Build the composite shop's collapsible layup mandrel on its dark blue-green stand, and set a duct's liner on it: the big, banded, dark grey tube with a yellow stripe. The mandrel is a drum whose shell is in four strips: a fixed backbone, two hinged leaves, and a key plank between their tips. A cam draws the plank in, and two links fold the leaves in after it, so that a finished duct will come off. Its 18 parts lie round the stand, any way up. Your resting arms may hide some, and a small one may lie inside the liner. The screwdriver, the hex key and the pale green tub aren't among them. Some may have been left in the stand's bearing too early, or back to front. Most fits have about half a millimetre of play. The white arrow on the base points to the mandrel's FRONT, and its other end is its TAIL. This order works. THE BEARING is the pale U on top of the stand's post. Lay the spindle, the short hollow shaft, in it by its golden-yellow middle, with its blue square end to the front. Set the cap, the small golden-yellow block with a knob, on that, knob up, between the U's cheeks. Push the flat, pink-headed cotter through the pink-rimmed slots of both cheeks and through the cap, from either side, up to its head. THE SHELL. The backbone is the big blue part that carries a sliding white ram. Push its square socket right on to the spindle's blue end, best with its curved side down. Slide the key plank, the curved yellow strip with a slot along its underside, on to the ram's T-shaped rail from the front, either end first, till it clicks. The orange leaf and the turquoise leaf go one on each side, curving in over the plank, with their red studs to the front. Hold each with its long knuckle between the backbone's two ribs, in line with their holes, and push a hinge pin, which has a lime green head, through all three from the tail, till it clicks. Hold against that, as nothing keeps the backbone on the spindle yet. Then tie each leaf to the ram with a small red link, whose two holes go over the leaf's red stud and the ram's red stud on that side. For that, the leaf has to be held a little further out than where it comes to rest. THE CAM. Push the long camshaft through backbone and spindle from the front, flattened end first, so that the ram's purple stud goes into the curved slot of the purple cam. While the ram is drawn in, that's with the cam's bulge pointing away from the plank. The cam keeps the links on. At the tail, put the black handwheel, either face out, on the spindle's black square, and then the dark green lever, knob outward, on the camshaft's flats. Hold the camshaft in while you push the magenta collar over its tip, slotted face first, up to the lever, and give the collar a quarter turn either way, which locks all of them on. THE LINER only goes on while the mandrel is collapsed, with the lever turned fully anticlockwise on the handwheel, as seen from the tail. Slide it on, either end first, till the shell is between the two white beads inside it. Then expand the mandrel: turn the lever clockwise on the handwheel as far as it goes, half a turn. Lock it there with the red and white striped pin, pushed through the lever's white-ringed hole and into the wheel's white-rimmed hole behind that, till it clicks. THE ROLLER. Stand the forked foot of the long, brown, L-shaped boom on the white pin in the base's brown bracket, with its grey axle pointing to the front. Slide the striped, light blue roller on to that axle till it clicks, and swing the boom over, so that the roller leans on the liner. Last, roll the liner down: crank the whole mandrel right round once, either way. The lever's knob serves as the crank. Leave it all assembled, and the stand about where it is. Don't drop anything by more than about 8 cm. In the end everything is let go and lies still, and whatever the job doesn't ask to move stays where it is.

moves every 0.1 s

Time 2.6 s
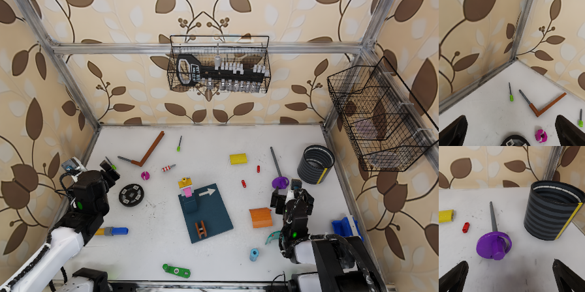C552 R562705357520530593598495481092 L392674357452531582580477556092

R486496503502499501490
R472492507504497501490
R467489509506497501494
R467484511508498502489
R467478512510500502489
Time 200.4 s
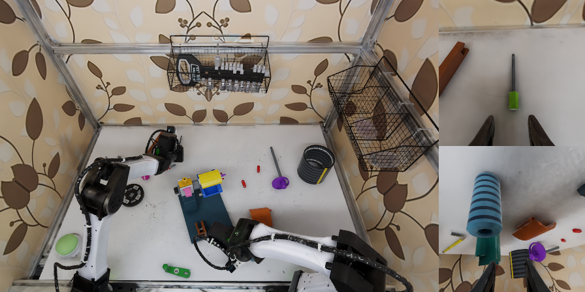C552 R531708315535583544433490573031 L447721416504565576600501495034

R518503491495493486500
R516501492496495487500
R515500493496496489500
R513498494496498491500
R513498494496498491500
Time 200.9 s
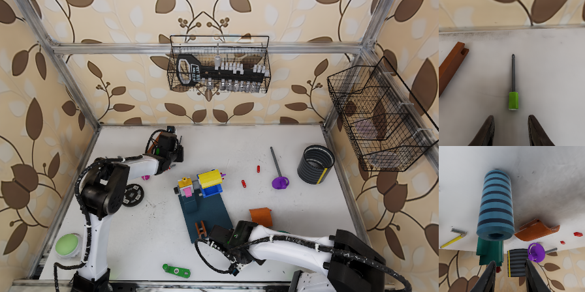C552 R532709314537582544429494570031 L447721416504565576600500495034

R512498494497499492500
R512498494497499492500
R512498494497499492500
R510498495497499494500
R507499496498500496500
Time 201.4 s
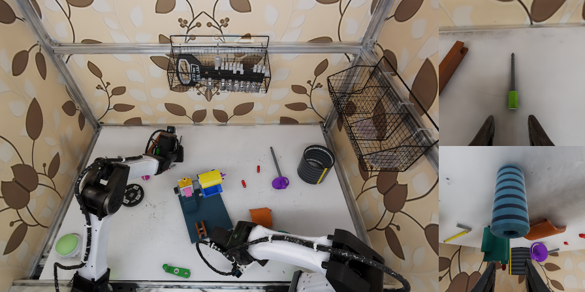C552 R534709313541581543428499570031 L447722416504565576600500494034

R504499497
R502500499
hold
hold
hold
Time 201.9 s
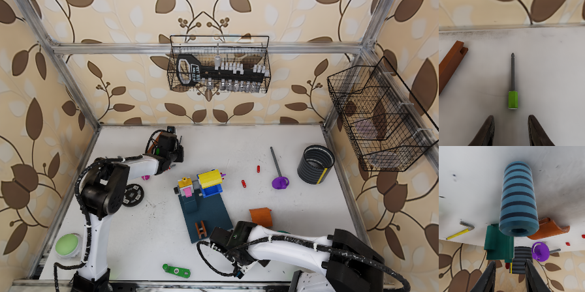C552 R535708312542580542428501570031 L447722416504565576600500494034

R500506505501499501500 L501504505500500500489
R500512510502498502500 L502508511501500500489
R502516512502498502500 L502512514500500500493
R501515513502499503500 L500517513
R499512512502499503500 L498515512
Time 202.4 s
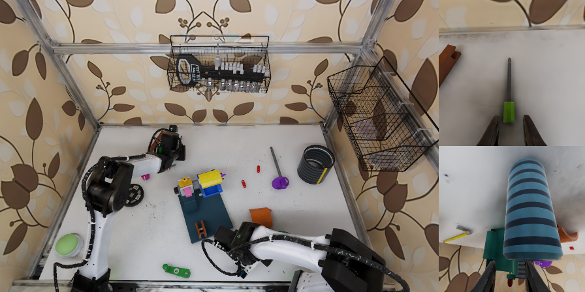C552 R538713314543580542428503569031 L449724420505565576600500494024

R499511512502499503500 L497513511
R500509510 L497510509
R501508508501500501500 L496509507
R499505506 L495508505
R497503506 L494507503
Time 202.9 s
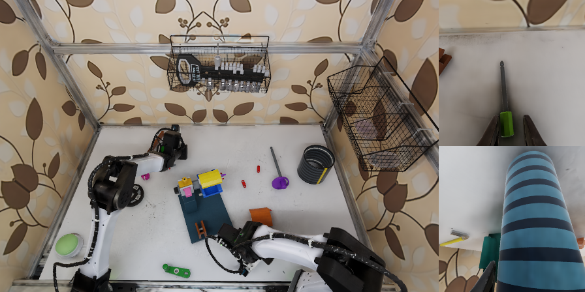C552 R539716316543580542428503569031 L450726423506564576600499493024

R497502505 L493507502
R497502505 L493507501
R498501504502500502470 L493506502499499501477
R498501504502500502470 L493506502499499501477
R498501504501500502488 L493506501499499501489
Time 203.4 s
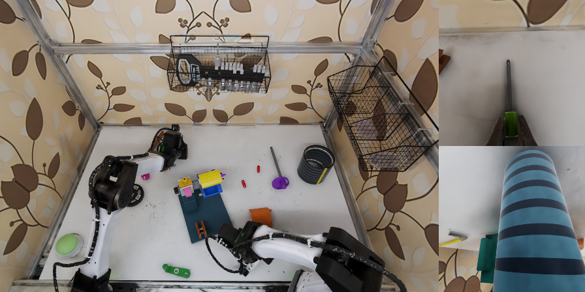C552 R539716316543579543427503569005 L450726423505564576600499494012

R497500503 L493506500499499501489
R497501503 L495506499499499501489
R497501502 L497506499
R499492500500500501496 L498499498
R501484498 L497492496498500501490
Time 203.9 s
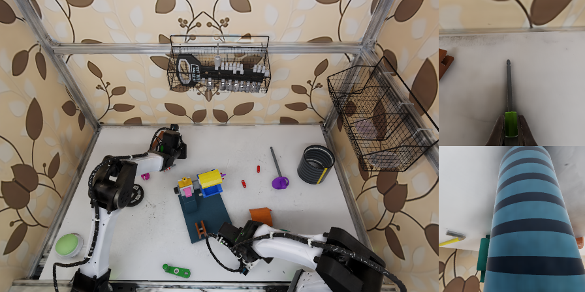C552 R540716317543579543427502569005 L449726424505564576600499494012

R499473499 L498479497
R497463500500500501496 L498466498499500501490
R497470501 L498467498
R501482498 L499468499
R505492495498500497496 L501468500503500499490
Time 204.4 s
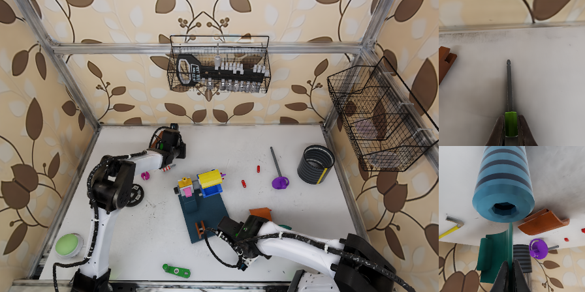C552 R538708318540580545427498569005 L448726423504568574600501494012

R504495496498500497496 L502469501504500498490
R503495497 L502469502504500498490
R502495498 L502469502504500498490
R501496498 L502470503505500498490
R499496500 L503475504505500498490
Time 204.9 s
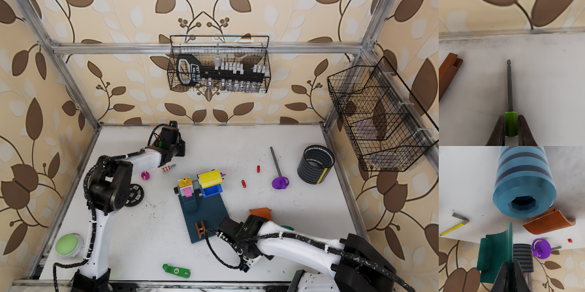C552 R539707317542580543427501569005 L448720423504567574600501494012

R499497500 L502485503503500499490
R499498500 L502497502
L501503501
L501504501
L501505500
L501505500
L501505500
L500505500
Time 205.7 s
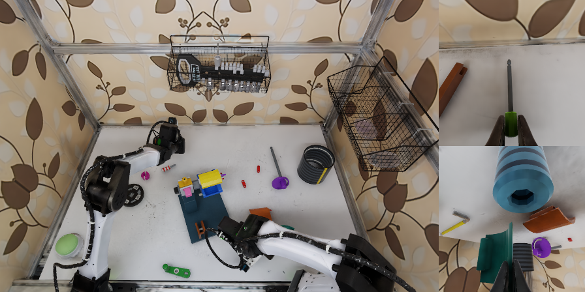C552 R539706317542580543428501569005 L449717424505565576600500494012

L500505500
L500506499
L500506499
R488493504500498509496 L501501488496507498490
R477486508499497517496 L502496476493514496490
R467479511500495524496 L504492463490521494490
R463478512499494526496 L503481457490524492490
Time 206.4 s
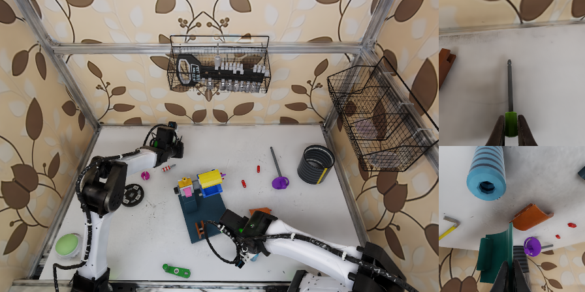C552 R533701319527585545428487568005 L449720417515571569599496483012

R463479510499492526496 L505469458492526490490
R463480509499492526496 L508468456493527490490
R461477510500491527496 L510475451491529490490
R459474510500491528496 L511483445489530490490
R457471512501491529496 L510486441489530489490
